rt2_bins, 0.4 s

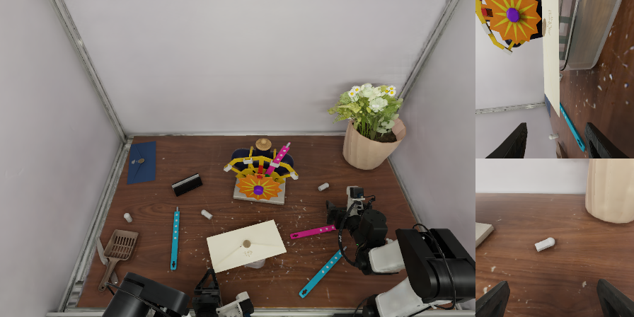R 358 -296 69, 93 6 -36, 6 -100 -2, 92. L 105 130 88, 97 -5 -25, -25 -5 -97, 60. Camera -126 46 885, 65 1 -76, 0 -100 -2

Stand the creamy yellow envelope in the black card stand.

0 128 128 128 128 128 128 0 133 132 128 129 127 133 89
